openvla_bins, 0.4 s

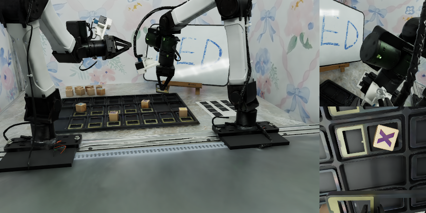R 11 -79 1075, -13 92 38, -3 -38 92, 11. L -123 -224 1020, 90 -17 40, 38 -11 -92, 27. Camera 373, 0 -95 -32

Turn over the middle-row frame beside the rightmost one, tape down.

126 102 111 126 150 209 0 128 128 128 128 128 128 73
